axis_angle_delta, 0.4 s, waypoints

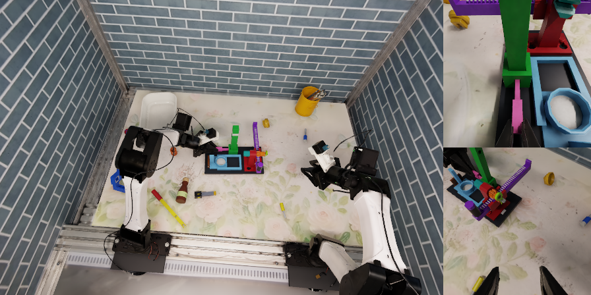R 267 -262 184, 55 49 -67, 66 -75 -1, 43. L 401 81 35, 8 -85 -51, -100 -9 0, 9. Camera -107 35 911, 51 2 -86, 7 -100 2

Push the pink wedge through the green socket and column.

right position: 0.0 0.0 0.0; rotation: 0.40 0.90 0.16 0.1; gripper: 4.3
left position: 0.2 -1.8 0.2; rotation: -0.76 0.38 -0.52 0.7; gripper: 0.0
